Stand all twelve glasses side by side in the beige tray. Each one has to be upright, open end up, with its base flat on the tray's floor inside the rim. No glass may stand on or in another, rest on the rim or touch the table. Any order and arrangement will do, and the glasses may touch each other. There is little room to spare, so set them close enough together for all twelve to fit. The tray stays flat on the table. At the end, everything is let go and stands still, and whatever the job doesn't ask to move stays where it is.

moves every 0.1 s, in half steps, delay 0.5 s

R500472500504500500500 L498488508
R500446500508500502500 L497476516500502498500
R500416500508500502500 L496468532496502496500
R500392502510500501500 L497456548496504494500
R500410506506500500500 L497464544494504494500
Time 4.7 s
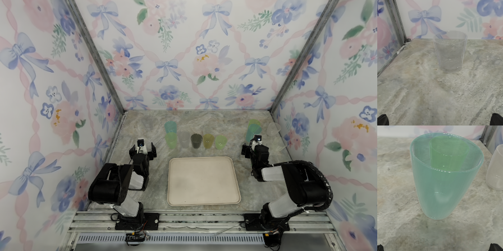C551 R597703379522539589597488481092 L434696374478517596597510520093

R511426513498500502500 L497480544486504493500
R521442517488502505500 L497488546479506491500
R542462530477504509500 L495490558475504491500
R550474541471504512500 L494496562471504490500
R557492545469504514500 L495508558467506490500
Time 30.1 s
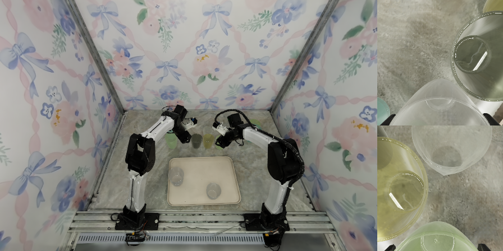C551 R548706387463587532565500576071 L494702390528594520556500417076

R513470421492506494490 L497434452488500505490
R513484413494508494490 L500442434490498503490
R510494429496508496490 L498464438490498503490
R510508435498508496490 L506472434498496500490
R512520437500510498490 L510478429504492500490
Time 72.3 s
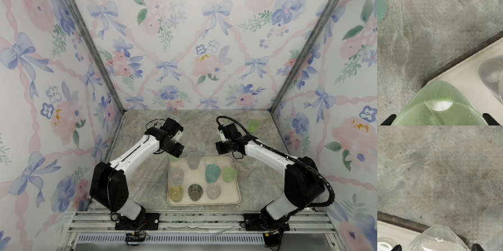C551 R548697369485587547595500531062 L482689359519593531587499450076

R501506486506504504490 L508508504508502498490
R496504500506502504490 L509500510508500498490
R492506506506502504490 L507502510508500498490
R492506506 L504506508
R492510504504500502490 L502510504
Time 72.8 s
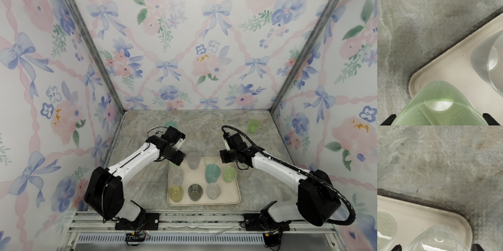C551 R553700358486586549596500526062 L483695352521593530584499446076

R492514504 L502508506502500500490
R492514504500500500490 L502510506
R492516504 L502512508
R492510504 L500508506
R494504502 L500504504
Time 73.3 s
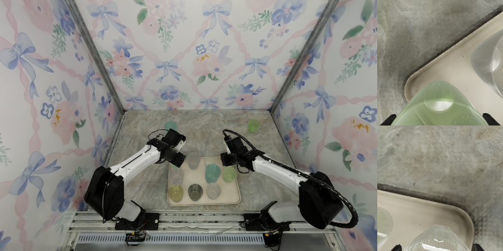C551 R553703356486586550597501525062 L484698352521593531584499445076

R494500502 L502498504
R494500502 L502498504
R494500502
R494500502
R494500502
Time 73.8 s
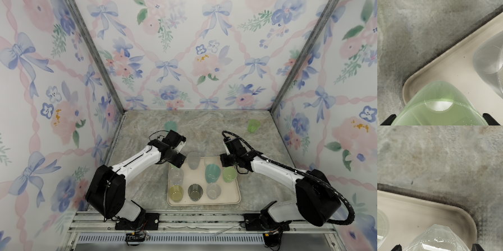C551 R553706357487586549597501525062 L484700352521593531584499445076

R496500500
hold
hold
hold
hold
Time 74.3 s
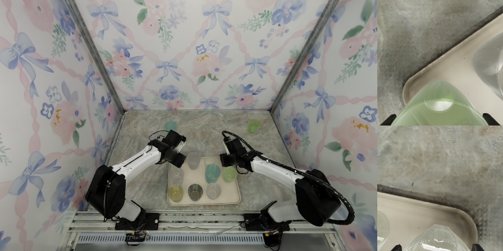C551 R553705357486586550597501525062 L484700353522592531584499445076

R502510500498500498490 L498510498496500504490
R504520498494500496490 L496520498492500506490
R504520496494500496515 L496520498494500504517
R504512496496500498515 L496512498496500504517
R504478498500500500513 L496498496496500502516
R504452500504500502500 L496484496
R504416498 L496454496500500500500
R504378502506500504500 L500424496
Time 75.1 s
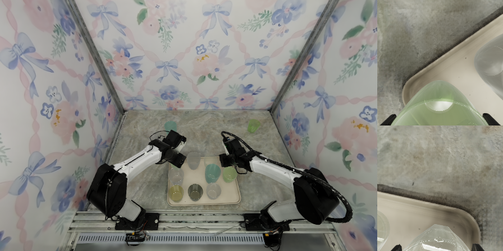C551 R553707357487587548597501525062 L484702353521593530584499445076

R517378515504502504500 L500396496506502498500
R535404518500506502500 L496380492506500498500
R556456527490508497500 L488396493
R562488534486508495500 L482416497498496502500
R561500545488506497500 L479448511494494502500
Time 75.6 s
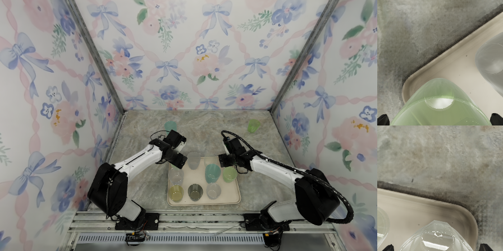C551 R553703357487587548597501525075 L484701353520594529584499445091

R557502551490504499500 L475468523492492504500
R555494555494502500517 L474484542496490502500
R552488561498502502517 L477492547498490500500
R552488561500502502510 L479492553502492498500
R552488563500502504500 L483488559506492496500
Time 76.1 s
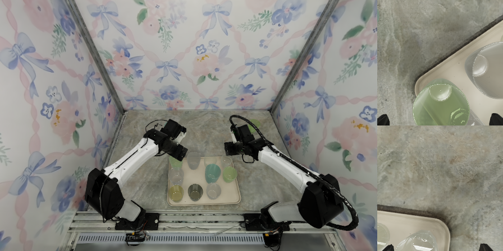C551 R560689365491585552599500516075 L485683355522592534584500446091

R552488565502504504500 L486488565510492495500
R550484569504504504500 L488488567512492495500
R550484569504504504500 L488486571512492493500
R552484571504504504500 L488486573512490493500
R554484573504504504500 L488486575514490493500
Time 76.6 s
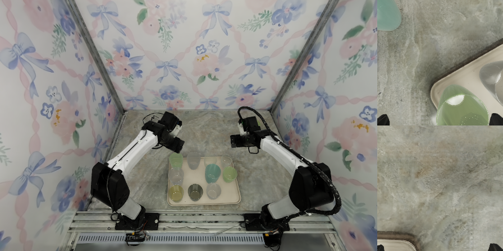C551 R574691376497587549600499508092 L480681364518592534588500453091

R554486571504504504500 L490486575514492493500
R554488569504504504500 L488486575514490493500
R554490567502506504500 L488484577514490493500
R556490565502506504500 L486484575514490493500
R556490561500506504500 L486484573514490493500
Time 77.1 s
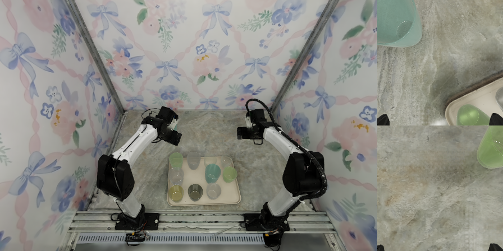C551 R586692390501587549600499500092 L476683376516591538591501459091

R538492538 L491484555512492493500
R532494530498500504500 L493484549510494493500
R525494525496500504500 L495482544510494493500
R526494529 L495482546510492493500
R527496524498500504500 L494484542510494493500
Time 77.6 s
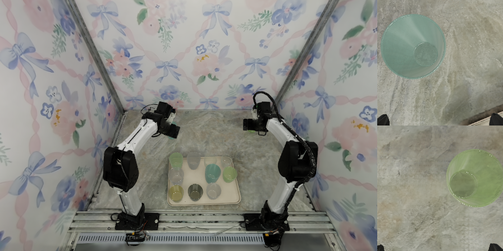C551 R598692404505585552600499492092 L473684389515589544594501466091

R519498511 L498484530508494496500
R514496507 L500482528508496496500
R511494509498498504500 L502480526508496496500
R513492513 L502482528508496496500
R515494513498500502500 L500484526506496496500
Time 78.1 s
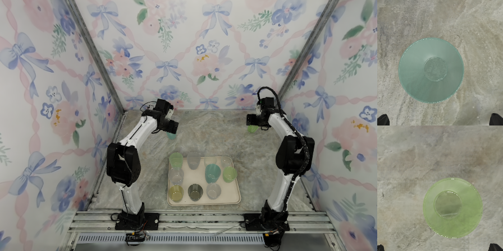C551 R605691412507585552599499487092 L470685396514587548595501469091

R515496513 L500484526506496496500
R515496511 L499484524506496496500
R514496507 L499484522506496496500
R512494501 L499484518506496496500
R510494499 L499484516506496496500
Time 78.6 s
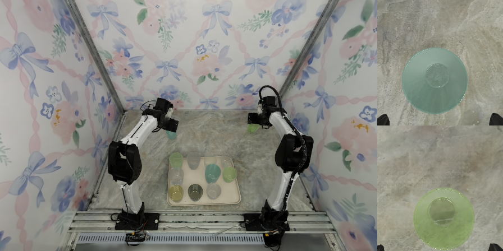C551 R607692415508585552599499486092 L471685399514586549595501470091

R508494498 L499482516506496496500
R506494498 L499484514506498496500
R506494498 L499484514506498496500
R506494498 L499486512504498496500
R506496498 L500490508
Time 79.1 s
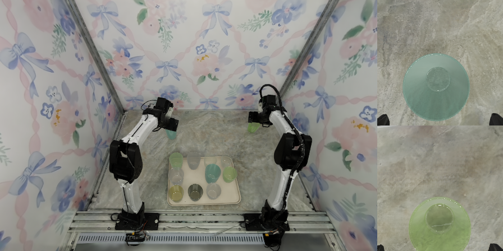C551 R609692417509585552599499485092 L471685401514586549596501471091

L502494504
hold
R496502500 L502502498
R496500502
R498498502
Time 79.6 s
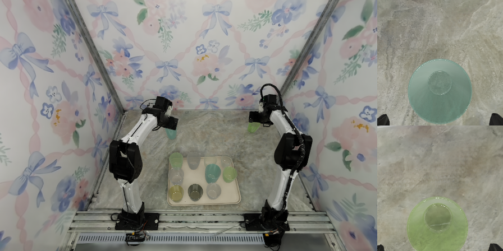C551 R610691417509585552599499485092 L470683402514584552596501473091

hold
hold
R500504528510500499500 L508506526508500500500
R501510554518502497500 L515512553518500497500
R501534552514502497500 L515536553512500497500
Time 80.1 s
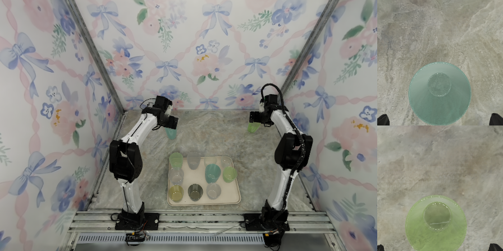C551 R610692417507586551599500486092 L470683403515584552596500473091

R502552540506502500500 L512554541504500500500
R501566518496502500500 L507570520492500502500
R500574506488502501500 L502578508486500505500
R500554502492502500500 L502554502490500505500
R500528502 L502526502
R500502504
